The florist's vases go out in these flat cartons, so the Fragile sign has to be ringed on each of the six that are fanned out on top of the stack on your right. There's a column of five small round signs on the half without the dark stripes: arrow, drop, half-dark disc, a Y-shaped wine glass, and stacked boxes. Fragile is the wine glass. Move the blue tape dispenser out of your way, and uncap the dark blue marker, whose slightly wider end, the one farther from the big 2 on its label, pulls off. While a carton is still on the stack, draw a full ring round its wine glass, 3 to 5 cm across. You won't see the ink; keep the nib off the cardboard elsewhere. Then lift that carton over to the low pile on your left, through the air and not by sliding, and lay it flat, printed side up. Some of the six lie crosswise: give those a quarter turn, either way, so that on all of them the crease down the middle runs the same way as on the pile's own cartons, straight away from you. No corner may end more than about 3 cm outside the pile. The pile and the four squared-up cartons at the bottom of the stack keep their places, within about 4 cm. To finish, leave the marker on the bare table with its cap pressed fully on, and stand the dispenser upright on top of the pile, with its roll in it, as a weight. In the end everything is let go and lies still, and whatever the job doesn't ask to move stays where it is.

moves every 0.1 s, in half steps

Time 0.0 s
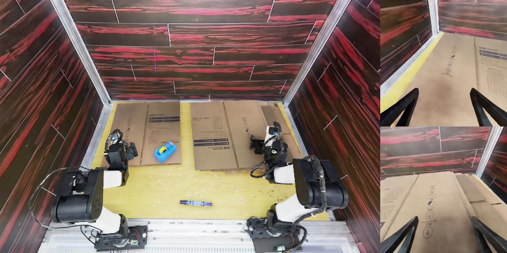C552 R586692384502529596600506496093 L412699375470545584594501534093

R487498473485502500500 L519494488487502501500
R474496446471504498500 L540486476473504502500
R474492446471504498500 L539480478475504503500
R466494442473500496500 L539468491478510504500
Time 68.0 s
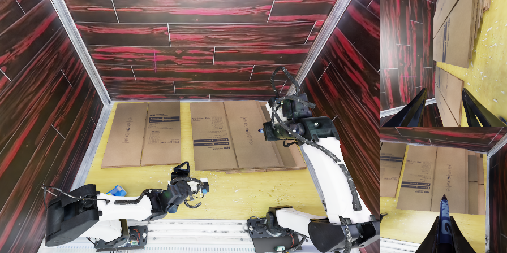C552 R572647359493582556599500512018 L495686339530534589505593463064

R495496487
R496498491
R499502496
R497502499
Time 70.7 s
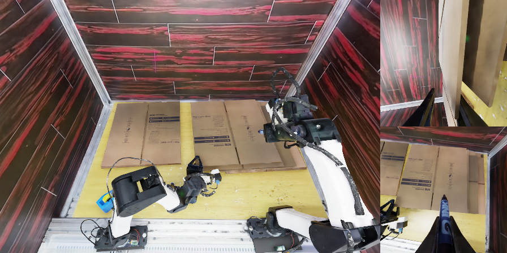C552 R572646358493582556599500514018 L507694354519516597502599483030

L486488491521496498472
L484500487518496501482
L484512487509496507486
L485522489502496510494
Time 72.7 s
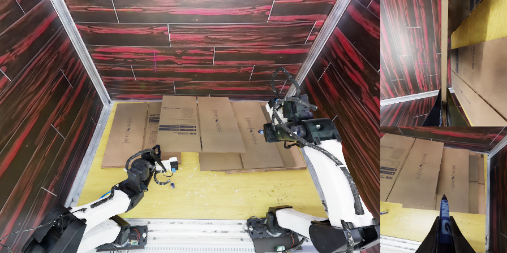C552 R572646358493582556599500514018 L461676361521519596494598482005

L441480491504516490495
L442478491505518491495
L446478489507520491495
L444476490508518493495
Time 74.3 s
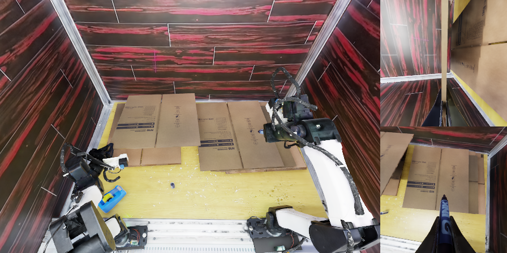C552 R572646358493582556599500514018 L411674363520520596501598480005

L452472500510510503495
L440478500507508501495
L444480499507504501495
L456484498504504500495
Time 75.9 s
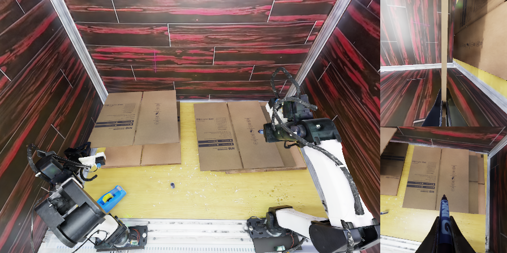C552 R572646358493582556599500514018 L388672363515518597499598482005

L506492498502508495495
L507494497500506496495
L507496497500506496495
L507496497500506496495
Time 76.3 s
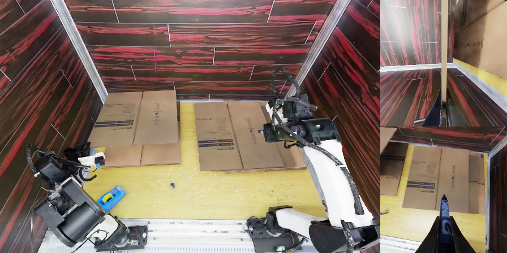C552 R572646358493582556599500514018 L388672363516518597499598482005

L507494497500506496495
L506496498
L504498499
hold
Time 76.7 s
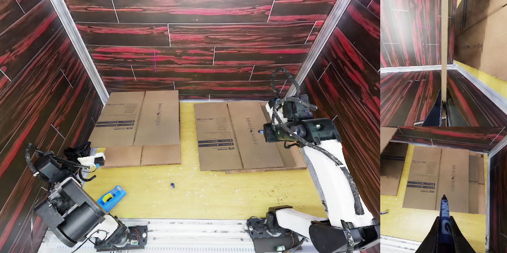C552 R572646358493582556599500514018 L389671362519517597500598482005

hold
hold
hold
L497522503507500508495
L494544507515500516495
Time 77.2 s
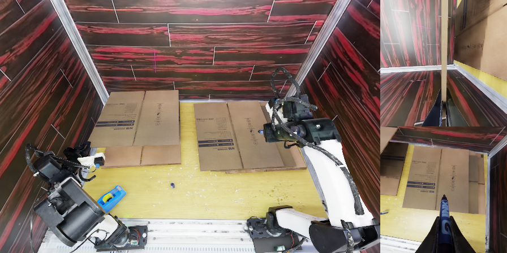C552 R572646358493582556599500514018 L388672363519516597499599484005

L495574504512500513495
L502590499507500508495
L503570497506500509495
L504564494502500506495
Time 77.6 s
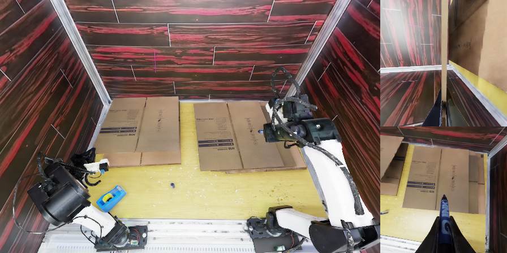C552 R572646358493582556599500514018 L388686363519516597499599484005

L506568493498500501495
L508556493
L511564485486496497514
L512568480475492497500
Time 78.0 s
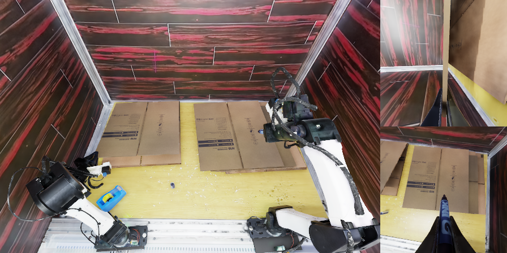C552 R572646358493582556599500514018 L388694363519519596502598481012

L509576475464486495510
L507584469453482495500
L504576468452480498511
L503570469450480498511
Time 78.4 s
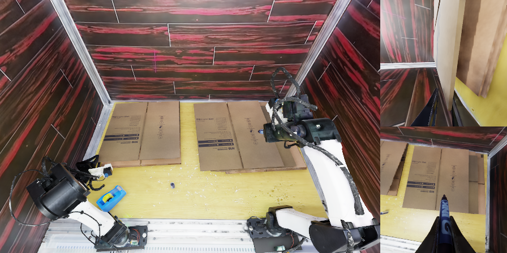C552 R572646358493582556599500514018 L387702360514534593507593465025

L506566476454482497517
L508560482457486496512
L509542468470490490506
L510526451481492486500
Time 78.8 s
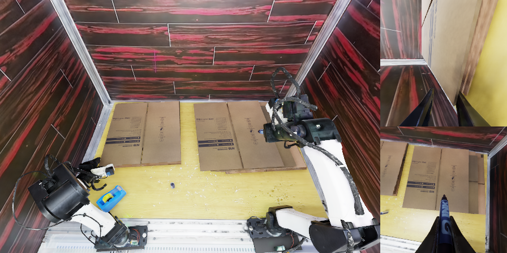C552 R572646358493582556599500514018 L388707358511547587515586451039

L513518437486490480500
L520520425485490474500
L525496445488494481514
L525470464492498490514
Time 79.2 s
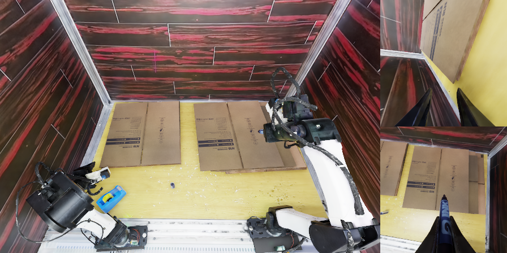C552 R572646358493582556599500514018 L386704351508549587525583451049

L519446482496502501508
L514464488
L535476490495504498506
L565484489491506495506
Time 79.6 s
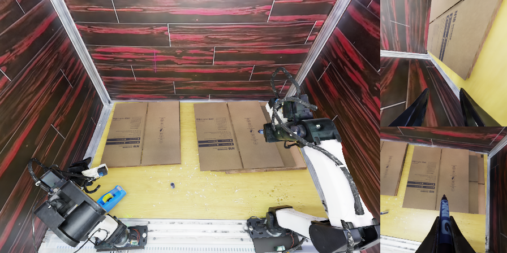C552 R572646358493582556599500514018 L387694350506546588522586453057

L565490491491504495500
L581508492491504495500
L587534487486502493500
L598544487484502493500
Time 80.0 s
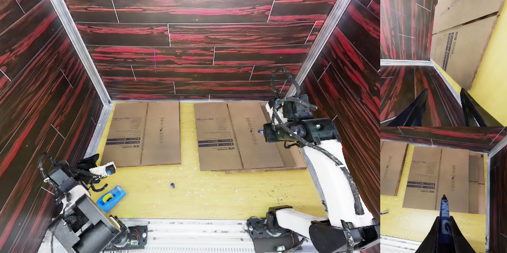C552 R572646358493582556599500514018 L399689351512545589519587454058

L565534489488498496500
L559532491488496498500
L562534493488494498500
L581532493490498502500
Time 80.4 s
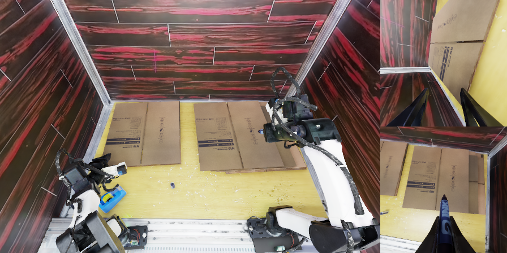C552 R572646358493582556599500514018 L412689351517545588519586452058

L553526494493494503500
L545526495493492503500
L550528495493490503500
L569528496493494505500
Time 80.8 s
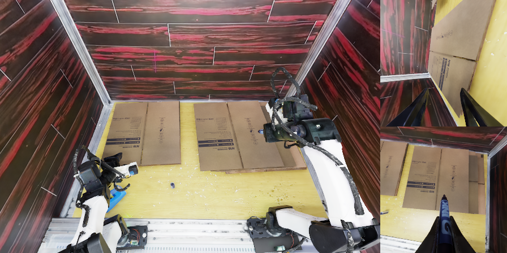C552 R572646358493582556599500514018 L425689352521545587517586451058

L545526495493492505500
L536526499494488507500
L540526499494486507500
L562524499497492508500
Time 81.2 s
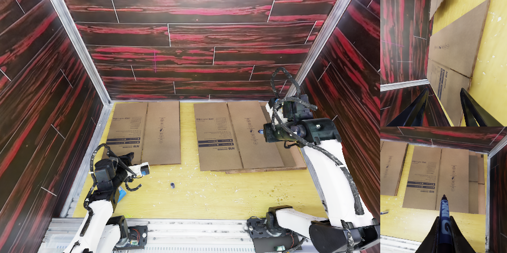C552 R572646358493582556599500514018 L437689352524546585515585450058

L536520499499488507500
L527520502499484507500
L535518506499484509500
L558518505501490508500
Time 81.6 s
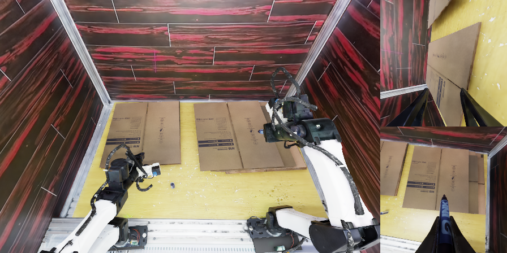C552 R572646358493582556599500514018 L449690352527548584513584448058

L535512506503488507500
L529500512507484508500
L537492517509486507500
L561490517509490507500
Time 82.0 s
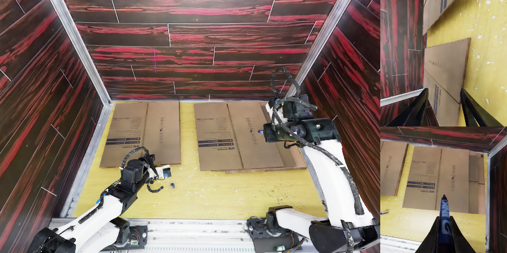C552 R572646358493582556599500514018 L460693351527551582510583445058

L540484519511490506500
L536480520513488506495
L545480521513488506495
L566484519513492506500
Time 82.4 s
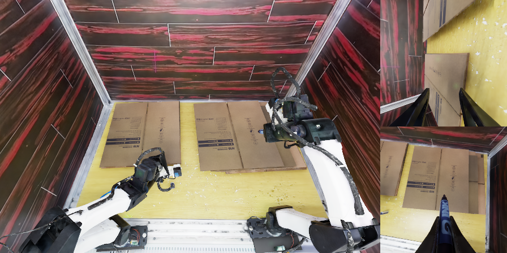C552 R572646358493582556599500514018 L470692352528550582508584446054

L546486514512492504500
L541484516512490504500
L548482517512490504500
L569484518512494504500
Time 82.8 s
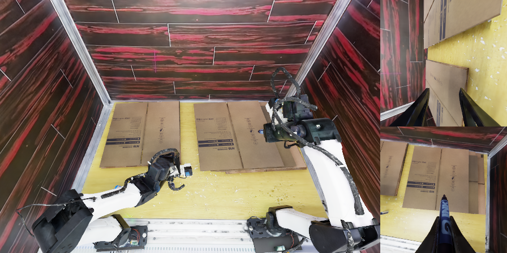C552 R572646358493582556599500514018 L481691353530549582506585447054

L548488513510494504500
L544490513510492504500
L550488512510492504500
L572492512510496504500
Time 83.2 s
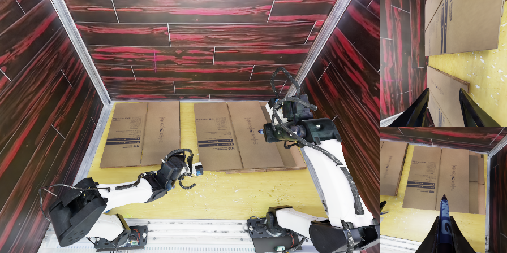C552 R572646358493582556599500514018 L493690355532548582505585448054

L547494509510494504500
L545494510511494506500
L549492510511494506500
L572492512509496507500
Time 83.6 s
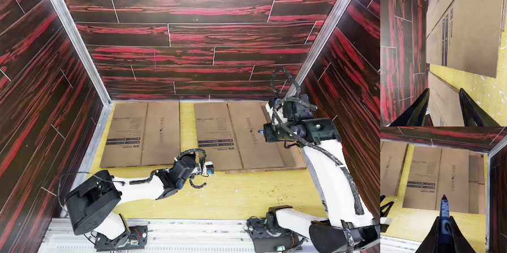C552 R572646358493582556599500514018 L504689356534546582504586449054

L549498509507496508500
L545502506507494508500
L547508505506494510500
L567510506507496512500
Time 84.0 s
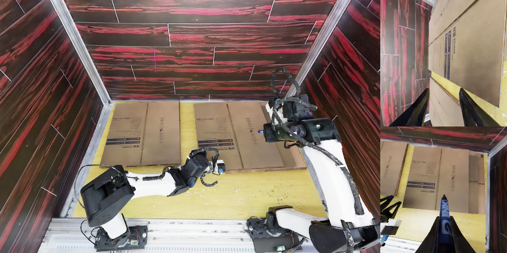C552 R572646358493582556599500514018 L516687357536544582505587451054

L545512504505496513500
R502514527503502501490 L542512503505496513500
R504528554505502502490 L545512504505496513500
R507542577507504501490 L564512505507498512500
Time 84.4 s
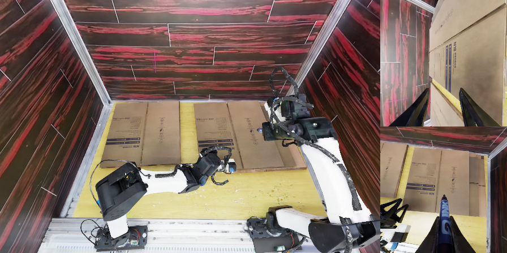C552 R571649362492582557599500514018 L527686358538544581503587451054

R506534562507504501490 L548516500505498513500
R509536561504504500490 L516532498505494513500
R514538561504506500490 L491544499505492513500
R518552566500506500490 L485554500505492513500
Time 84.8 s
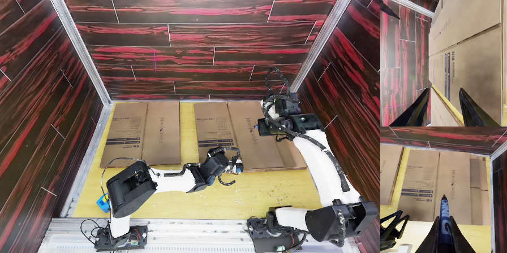C552 R572655371493582557599500512018 L533687358539544581502587451054

R518566566497506499490 L487558499504492511500
R516564567498506501490 L484560498506492510500
R516560567498506501490 L484562498506492510500
R518560566498508501490 L481558497506494510500
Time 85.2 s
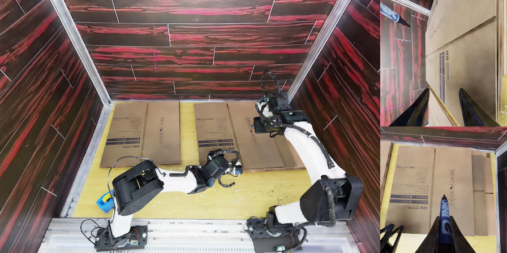C552 R573666381495584554600500509018 L533694358539545581501587451054

R518564562496508500490 L481552495504494511500
R517560553496508500490 L481544495504494511500
R516544539497506499490 L481536495504494511500
R517534532498506501490 L479536496505494513500
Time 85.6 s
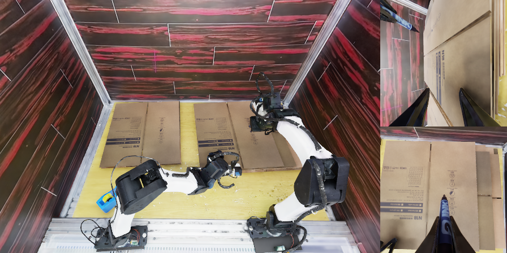C552 R574676388496586551600500508018 L533696358538545581501587451054

R517528527498506501490 L478538494503494514500
R517530527497506499490 L477540492503494514500
R514526525496506500490 L477540492503494514500
R513518523498506501490 L477538492503496514500
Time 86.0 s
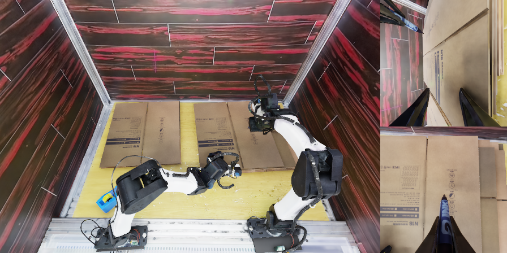C552 R575682391497587548600500507018 L533697358538546580500587451054

R513508523500506500490 L477536492503496514500
R515504522502506499490 L477536492503496514500
R515504522502506499490 L477538492502496516500
R514506520500506500490 L477540492502496516500
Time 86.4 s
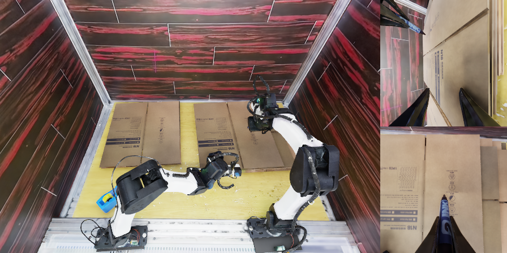C552 R575684393497588548600500507018 L533697358538545580500587451054

R516506517500506500490 L477540492502496516500
R514502514500506500490 L477540492502496516500
R514498509502506499490 L477540492502496516500
R514496509502506499490 L477540492502496516500
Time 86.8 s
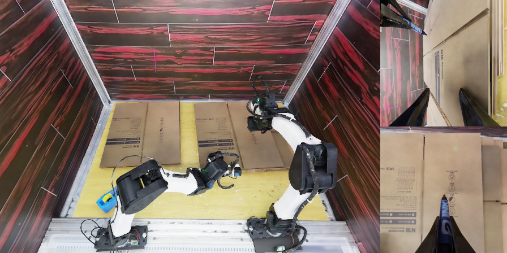C552 R575685395497588547600500506018 L533697358538545581501587451054

R514496507 L477540492500496517500
R514496507 L477538492499496518500
R514496507 L478538494497498519500
R511496506 L478538494496498517500
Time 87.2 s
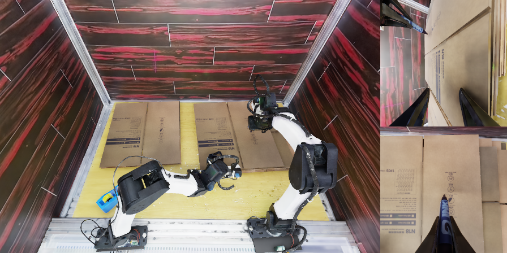C552 R576684395497588548600500505018 L533697358537542583502589454054

R508498503 L480536493495500515500
L481534495495500515500
L483534494493500516500
L484532493493500514500
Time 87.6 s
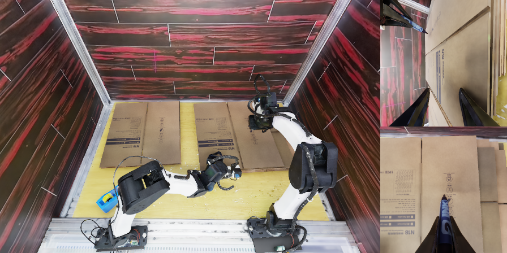C552 R577684396498588548600500504018 L533697358537542583501589455053

L484532493493500514500
L484532493493500514500
L484532493493500514500
L484532493493500514500
L484532493493500514500
L486532493493500514500
L486532493493500514500
L486532493493500514500
L484532493493500514500
R506512498498500501490 L486530493494500513500
R510520498494502500490 L486528493494500513500
R516530496492504501490 L487528494494500513500
R516534491491504499490 L485530495494500511500
R520528492492504501490 L487530494494500511500
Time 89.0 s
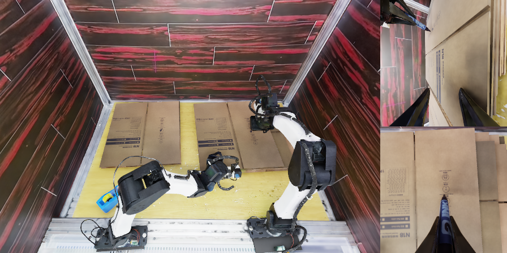C552 R580687396499589546600500501018 L532697358537542583501589455053

R522524491494506500490 L487528494494500511500
R525522497494506500490 L488528492494500511500
R521518504496506500490 L487528494494500511500
R517514515 L486530493494500511500
